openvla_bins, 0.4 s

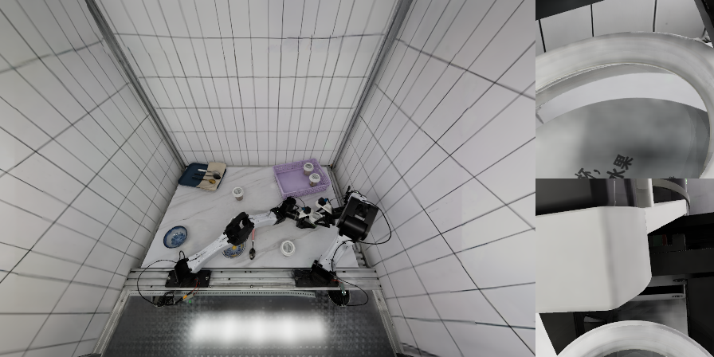R 273 218 889, -79 33 52, 30 -53 79, 70. L 264 254 926, 93 35 -8, -33 72 -61, 52. Camera 901, 0 -64 -77

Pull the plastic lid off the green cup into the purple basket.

137 117 120 147 161 147 180 128 125 124 128 128 129 128
